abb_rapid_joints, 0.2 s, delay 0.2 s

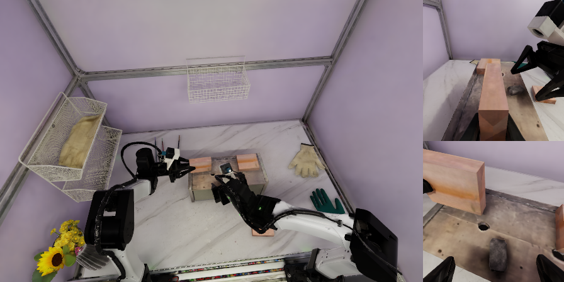R joints 53 86 52 1 29 16, 313 -9 175, 81 30 -50, 37 -93 3, 87. L joints -4 108 56 40 82 13, 380 113 198, 6 -100 -4, -100 -6 1, 20. Camera -50 55 882, 63 -4 -78, -8 -100 -2
T_ROB_R: MoveAbsJ [52.6,85.9,51.5,0.5,28.5,15.8], vmax, fine, tool0;
T_ROB_R: g_MoveTo 87.3;
T_ROB_L: MoveAbsJ [-4.0,108.4,55.6,39.6,82.3,12.6], vmax, fine, tool0;
T_ROB_L: g_MoveTo 20.4;

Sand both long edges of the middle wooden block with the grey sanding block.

T_ROB_R: MoveAbsJ [52.6,89.6,49.6,8.5,33.2,17.9], vmax, fine, tool0;
T_ROB_R: g_MoveTo 87.9;
T_ROB_L: MoveAbsJ [-4.0,109.6,56.2,38.5,85.1,14.2], vmax, fine, tool0;
T_ROB_L: g_MoveTo 0.0;
